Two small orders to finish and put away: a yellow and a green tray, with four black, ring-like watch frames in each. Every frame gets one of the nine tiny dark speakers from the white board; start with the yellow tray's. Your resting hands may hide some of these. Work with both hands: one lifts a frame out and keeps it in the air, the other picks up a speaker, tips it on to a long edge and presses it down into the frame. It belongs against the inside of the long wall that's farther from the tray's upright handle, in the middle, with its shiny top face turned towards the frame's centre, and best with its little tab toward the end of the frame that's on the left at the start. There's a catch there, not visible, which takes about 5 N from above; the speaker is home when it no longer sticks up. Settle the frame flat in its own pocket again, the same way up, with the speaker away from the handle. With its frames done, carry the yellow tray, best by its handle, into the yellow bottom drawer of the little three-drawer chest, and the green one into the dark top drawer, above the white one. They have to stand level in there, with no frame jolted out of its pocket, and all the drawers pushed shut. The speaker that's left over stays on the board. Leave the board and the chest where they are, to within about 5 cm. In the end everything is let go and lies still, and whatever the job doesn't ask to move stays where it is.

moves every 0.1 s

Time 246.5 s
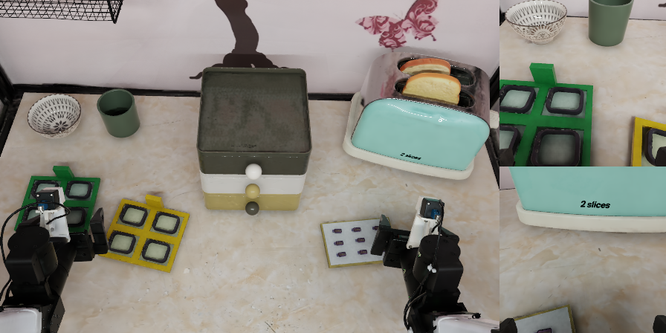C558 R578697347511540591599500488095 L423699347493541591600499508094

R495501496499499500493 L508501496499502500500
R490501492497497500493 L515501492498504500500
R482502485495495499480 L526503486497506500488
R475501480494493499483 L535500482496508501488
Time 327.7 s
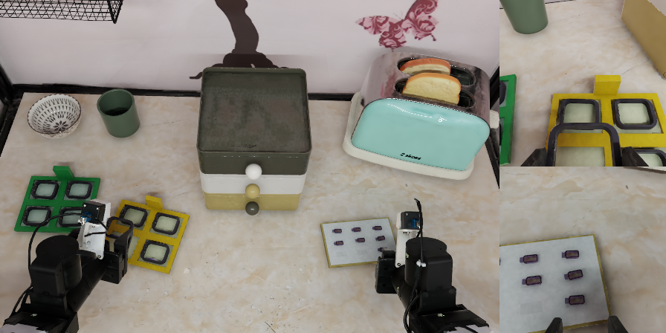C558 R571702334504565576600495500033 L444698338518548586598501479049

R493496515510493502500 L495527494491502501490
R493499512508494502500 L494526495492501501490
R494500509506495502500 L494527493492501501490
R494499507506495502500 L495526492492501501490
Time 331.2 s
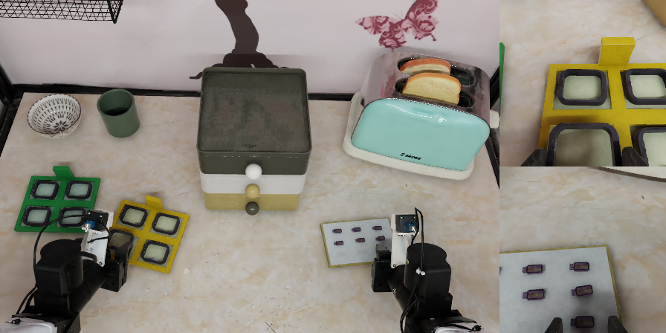C558 R569707338498558581600497505033 L442708337519555582597500478049

R500505502 L500506502
R500508503 L500509501
R500508503 L500510501
R501509504 L499511500
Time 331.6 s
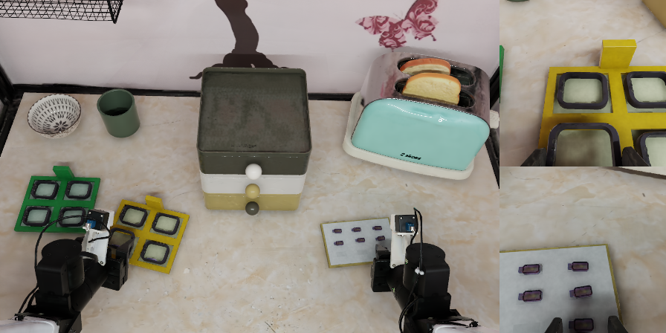C558 R569708338498559581600497505033 L442709338519554582597500477049

R500509504 L499511499
R500508504 L500510499
R499507503 L500511498
R499504502 L500511497
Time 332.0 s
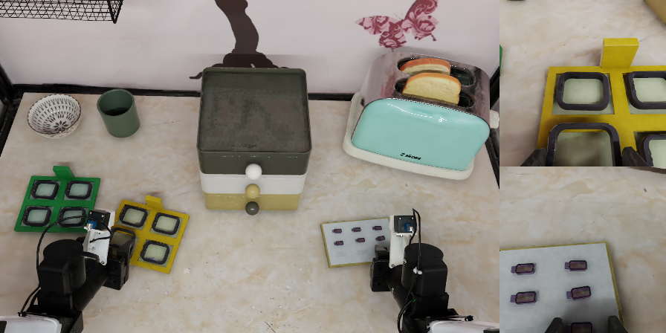C558 R570710339498559581600497505033 L443710339519553582597500477049

R499503501 L499510496
R499503500 L499509496
R499504499 L499509496
R499505499 L500510495
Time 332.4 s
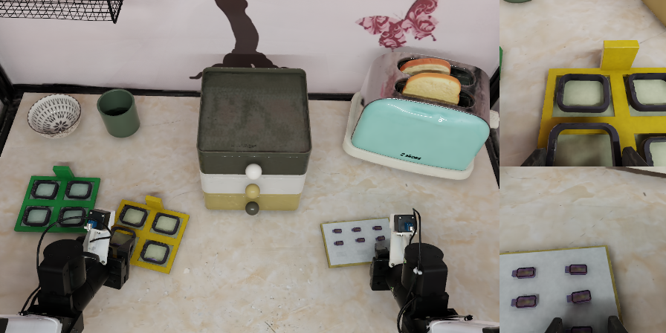C558 R570710339498558581600497505033 L443710339519553583597500477049

R499505499 L500510495
R500503499 L499509495
L499506496
L500503498
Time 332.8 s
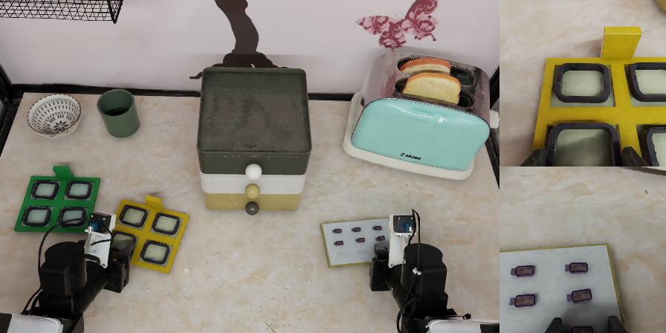C558 R569711339498558581600497505033 L442712338519555582597500477049

hold
hold
hold
hold
hold
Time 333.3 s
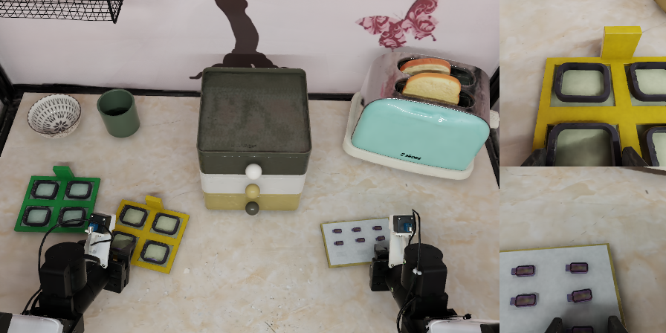C558 R569711339498558581600497505033 L442712338519555582597500477049

R500502499500500500485 L500502500
R500502499499500500485 L500504500
R500502499499500499483 L500504500500500500514
R500502499499500499491
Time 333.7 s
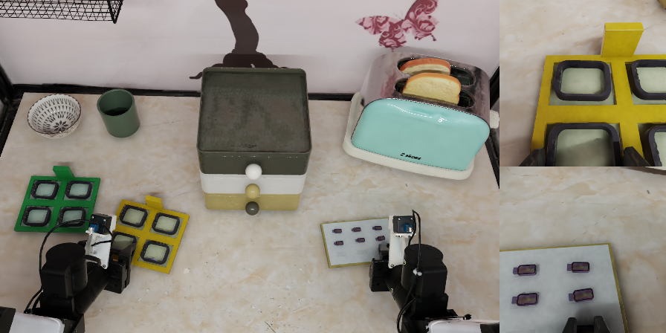C558 R569711339497558581600497506014 L442713338519555582597500477056

R500502499499500499494 L500501500500500500510
R500502499499500500495
R500498499 L500496500
R500494500 L500492500
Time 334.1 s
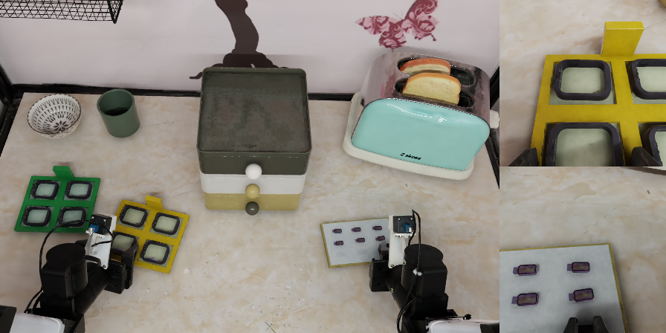C558 R569711339497558581600497506013 L442714338519555582597500477061

R500485497496502500490 L500484499
R500477496493503501490 L500476498
R497466495490505502490 L511475505
R495463493487507503490 L523482511
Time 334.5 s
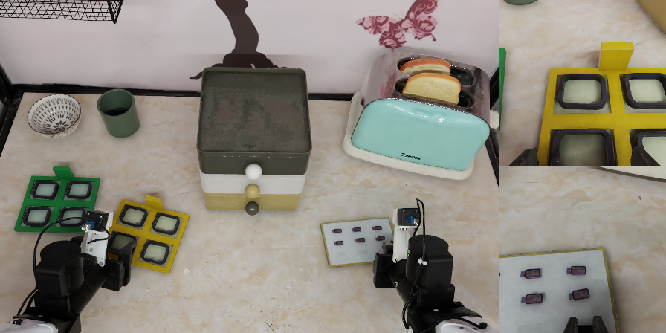C558 R569703339499562578600497504013 L444707338519553583597500477061

R485471485481508504490 L533491518
R478482478476509504490 L536495521
R484495478479509503490 L522500516498497501500
R483496476479510503490 L517501515498496501500
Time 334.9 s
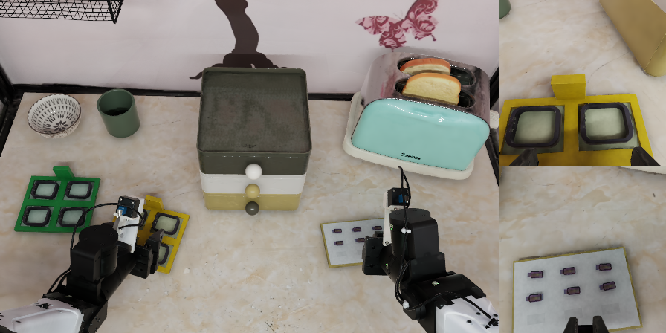C558 R562695336499575567600501500013 L456706343522554582597500474061

R483495476479512502490 L515500514499496501500
R482490482484510502490 L513499514499497501500
R484489486486510502490 L512499511
R489493485487510501490 L507500509
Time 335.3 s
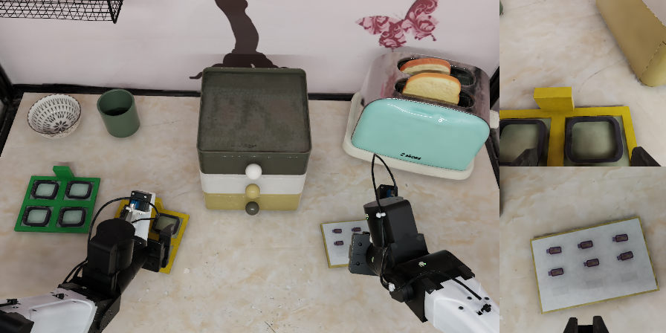C558 R556693332501585553600503493013 L460706346520554582597501475061

R488493486488509501490 L506501508
R488491489490507501490 L506500508
R491490491492507501490 L506499507
R495492494495505500490 L504498506
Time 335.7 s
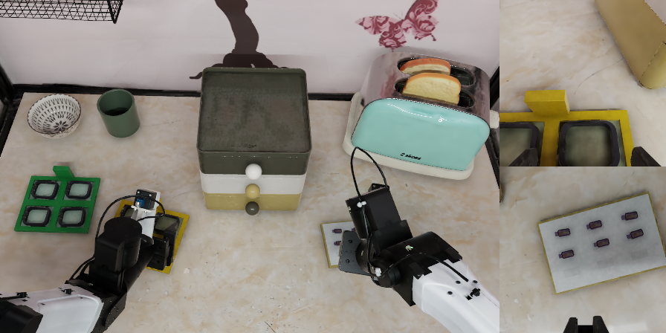C558 R552692330503590544599503488013 L461708347520555581597501476061

R495492495496505500490 L503499505
R494492495496504501490 L502500505
R492490497497504501490 L503501506
R491489497497504501490 L503501507
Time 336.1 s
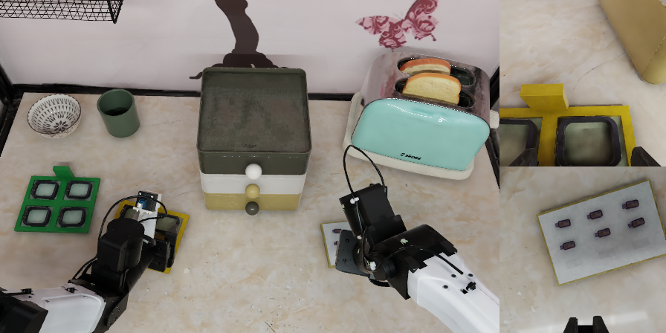C558 R551691329504592539599502485013 L461710347519556580597501476061

R491490497497503501490 L503499507
R494492498498503501490 L503495507503499499500
R496493499 L503493507503499499500
R497494499 L503492507503499499500
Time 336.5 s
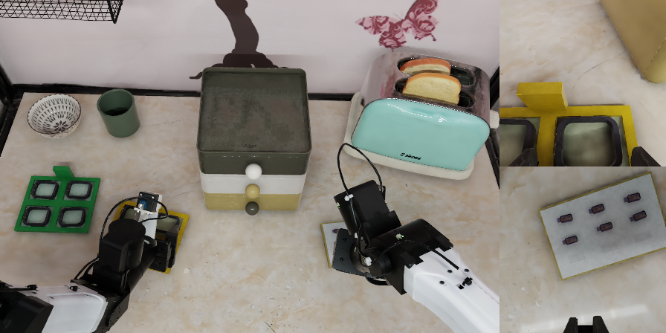C558 R550690328504593537599502484013 L462710347519556581597501477061

R496493501 L503494506
R495493502 L503495505
R496494502 L502495505
R498496501 L501496504
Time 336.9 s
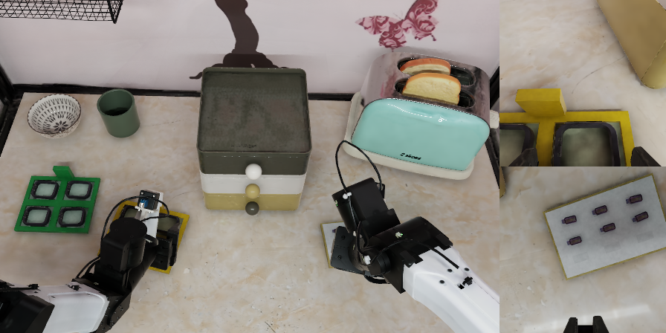C558 R549689328504593537598503483013 L462710348519555582597501477061

L501497503
hold
hold
hold
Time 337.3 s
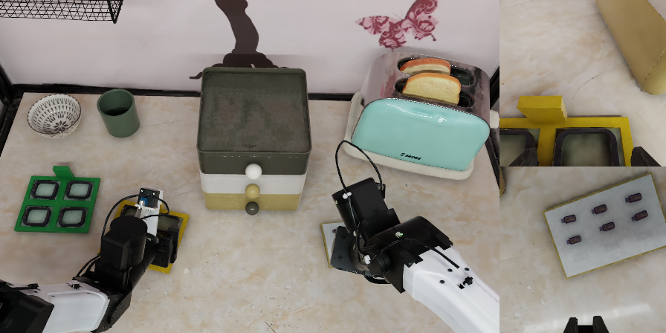C558 R549689328504593537598503482013 L462709349519554582597501477061

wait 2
R492498496495502501490 L500505500
R485497491490504502490 L501508500
R477496486483506503490 L502510500
R475498479478508504490 L502508501
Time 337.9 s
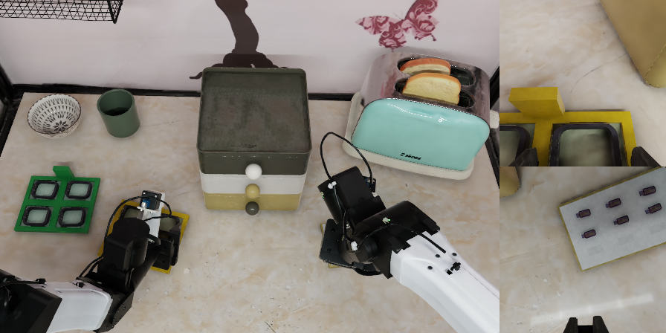C558 R543686328503595530598504480013 L463712349518556581597501477061

R475499473474510504490 L501505502
R477500469473511504490 L500503502
R486502471478509502490 L500501501
R489502472479508502490
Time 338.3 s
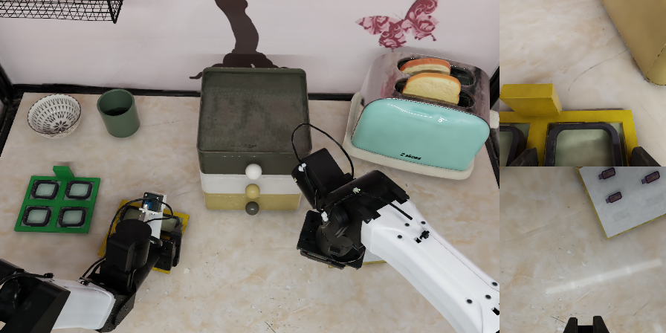C558 R534684325499599511596504471013 L463713349519555581597501477061

R491502474481507501490
R489500478482506501490
R490501480484505501490
R495501483487504500490
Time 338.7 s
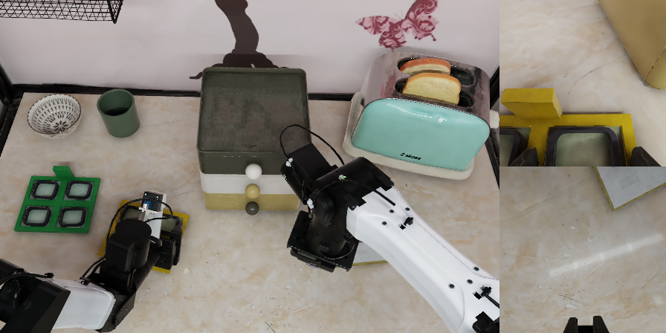C558 R530684322497600498594502466013 L463713350519554582597501477061

R497502484489503500490 L499502498
R497501485489503500490 L499502498
R495501486489503500490 L499503498
R494501486489503500490 L499503498
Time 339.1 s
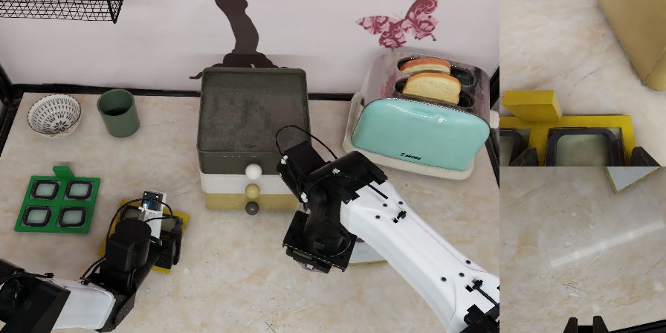C558 R528683320496600492593501463013 L463713350519554582597501477061

R495502485489503500490 L499503498
R498502486491502500490 L499502498
R500502489492502499490
R502502491494501499490
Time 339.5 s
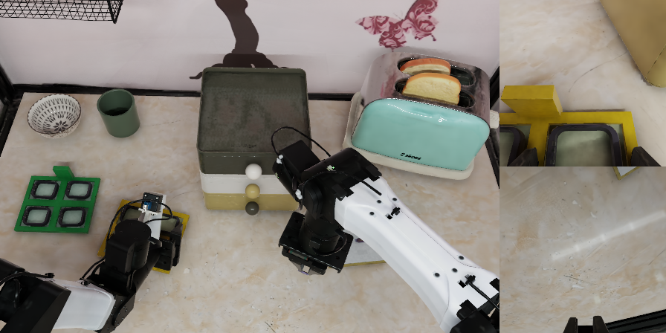C558 R527683319495599488592500461013 L463713349519554582597501477061

R502503492495501499490
R503503492495500499490
R503503492495500499490
R503503493496500499490
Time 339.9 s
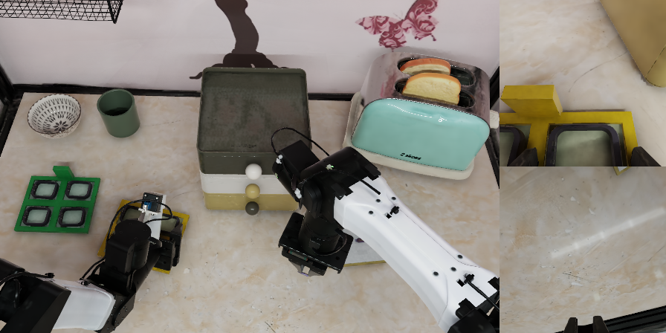C558 R527683318495599486592499461013 L463713349519554582597501477061

R503503495497500499490
R502503497
R502503498
R502503499
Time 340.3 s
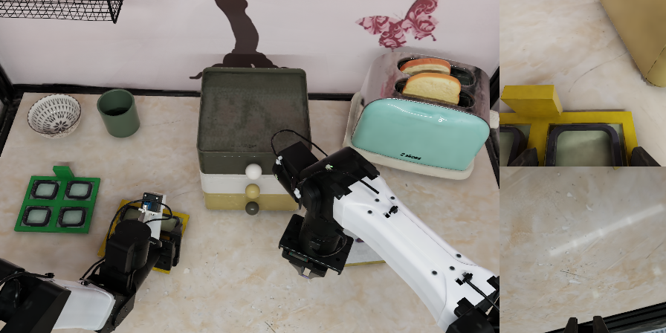C558 R527683318496599484592498461013 L463713349519554582597501477061

R502502499
R501502499
R501501500
hold
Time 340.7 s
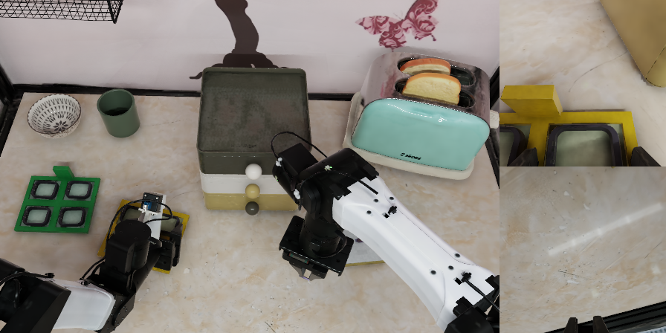C558 R527684317496598483592497461013 L463713349519554582597501477061

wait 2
L500500500500500500490
L500500500500500500490
L500500500500500500483
L500500500500500500487
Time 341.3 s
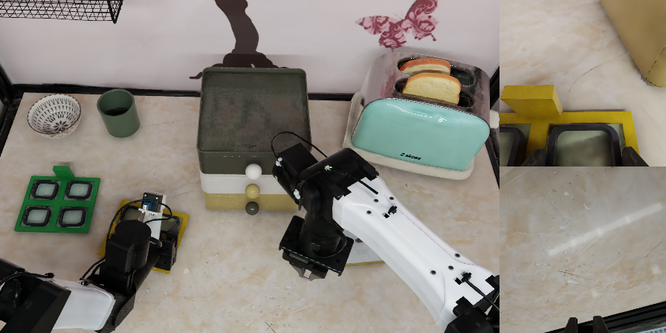C558 R527684317496598483592497461013 L463713349519554582597501477049

L500500500500500500485
L500500500500500500485
R496500502 L500496500500500500485
R493501503 L500493500
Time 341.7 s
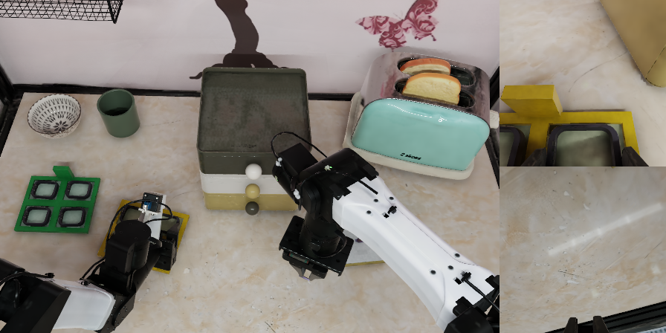C558 R527684317496598483592497461013 L463713349519554582597501477049

R490501505 L499483497
R487500506 L499474495
R485497507 L504464490
R485496506502500502490 L508462486502501499490
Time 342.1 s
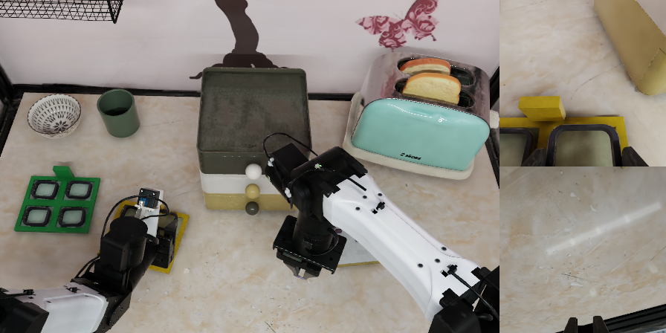C558 R525686318497598482592496462013 L463705348519553583597501477049

R485497506502501502490 L521475480504502499490
R486497506 L529488476506503498490
R488497505 L523499481504502499490
R487497505 L524494485507501497490
